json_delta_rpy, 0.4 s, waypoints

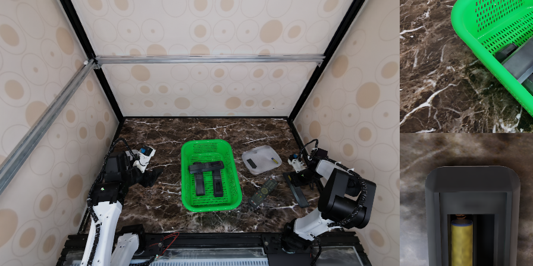R 266 -419 35, 22 5 -97, 17 -99 -1, 7. L 248 245 223, 68 -46 -57, -56 -83 0, 72. Camera -129 65 881, 65 -1 -76, -1 -100 1

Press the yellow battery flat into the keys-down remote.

{"right": {"position": {"x": 3.9, "y": 2.7, "z": 2.0}, "rotation": {"roll": 0.6, "pitch": -2.2, "yaw": -0.2}, "grip": 0.06}, "left": {"position": {"x": 0.0, "y": 0.0, "z": 0.2}, "grip": 0.78}}
